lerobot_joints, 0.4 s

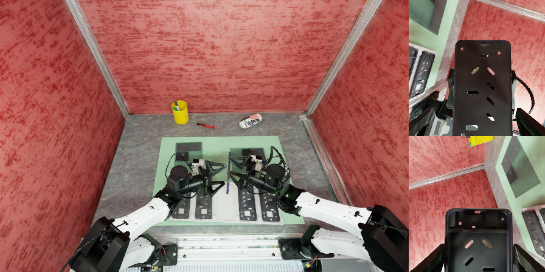R joints 41 71 28 34 -13 103, 273 -25 205, 59 79 -17, -29 1 -96, 74. L joints -35 72 27 36 37 -101, 236 16 208, 31 -94 -13, 30 -3 95, 94. Camera -86 87 883, 61 -1 -79, -4 -100 -2
{"right_j1.pos": 41.1, "right_j2.pos": 71.3, "right_j3.pos": 28.2, "right_j4.pos": 33.5, "right_j5.pos": -12.7, "right_j6.pos": 102.7, "right_grip.pos": 78, "left_j1.pos": -34.9, "left_j2.pos": 71.8, "left_j3.pos": 27.0, "left_j4.pos": 36.4, "left_j5.pos": 36.5, "left_j6.pos": -101.3, "left_grip.pos": 99}

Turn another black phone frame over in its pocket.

{"right_j1.pos": 41.1, "right_j2.pos": 71.3, "right_j3.pos": 28.2, "right_j4.pos": 33.5, "right_j5.pos": -12.7, "right_j6.pos": 102.7, "right_grip.pos": 71, "left_j1.pos": -37.5, "left_j2.pos": 72.9, "left_j3.pos": 29.1, "left_j4.pos": 36.5, "left_j5.pos": 33.4, "left_j6.pos": -102.0, "left_grip.pos": 100}
